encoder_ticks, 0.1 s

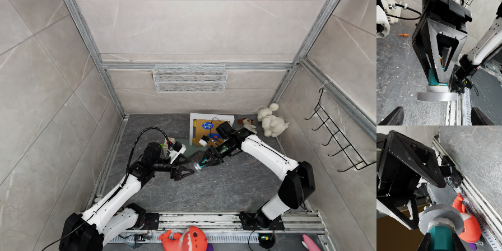R joints 32 93 79 -62 -65 16, 194 -7 250, -39 82 -42, 17 -38 -91, 23. L joints -27 58 37 -8 57 -3, 183 53 250, 6 -97 -24, -88 -16 44, 71. Camera -120 63 901, 64 0 -77, 0 -100 0
2416,3109,2949,1343,1313,2227,23,1742,2704,2471,1962,2694,2019,71

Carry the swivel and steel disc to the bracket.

2415,3110,2951,1343,1315,2226,0,1742,2704,2469,1964,2694,2019,72
